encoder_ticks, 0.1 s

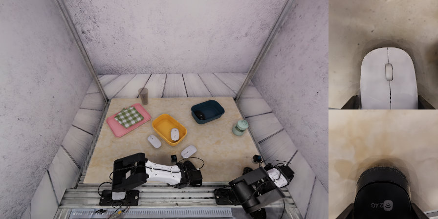R joints -70 60 21 -41 -18 -55, 101 -434 21, 33 -5 -94, -23 -97 -2, 61. L joints -81 107 62 -46 -20 -91, 104 2 22, 34 5 -94, 15 -99 0, 64. Camera -124 63 885, 65 0 -76, -1 -100 -1
1256,2734,2283,1584,1847,1420,61,1123,3264,2759,1522,1817,1013,64

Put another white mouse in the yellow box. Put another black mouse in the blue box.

1260,2684,2376,1446,1854,1422,55,1130,3221,2806,1425,1817,1020,58
